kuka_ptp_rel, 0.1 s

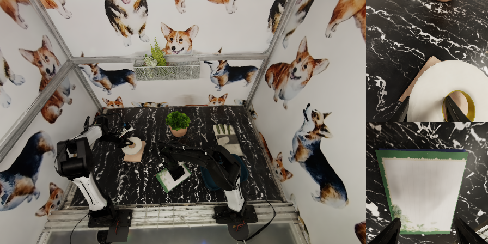R joints 55 112 84 -63 2 111, 201 -5 59, 1 -3 -100, -81 -59 1, 73. L joints 11 112 76 -43 41 64, 406 273 71, 26 -62 -74, -86 -50 10, 45. Camera -128 -49 884, 64 -1 -77, -3 -100 -1

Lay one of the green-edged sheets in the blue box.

R: PTP_REL {A1 -0.02, A2 0.66, A3 -1.26, A4 1.88, A5 0.05, A6 -0.03}
R: GRIP(74.2)
L: PTP_REL {A1 -0.03, A2 0.22, A3 -1.21, A4 1.41, A5 -0.01, A6 -0.05}
L: GRIP(0.1)
